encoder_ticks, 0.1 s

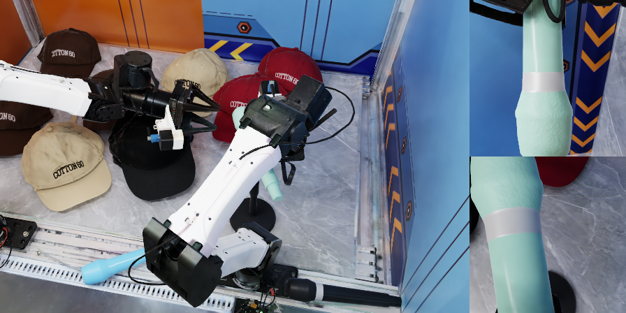R joints -28 44 63 -81 -29 -38, 164 -302 245, 58 22 -78, 32 -95 -4, 64. L joints -53 105 70 23 36 95, 235 -176 238, 1 -98 -17, -3 17 -98, 55. Camera -423 -351 881, 65 12 -75, 19 -98 0
1733,2551,2770,1123,1724,1618,64,1445,3244,2843,2312,2455,3130,55

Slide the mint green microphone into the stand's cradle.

1764,2561,2827,1133,1732,1673,65,1449,3227,2828,2311,2467,3134,56
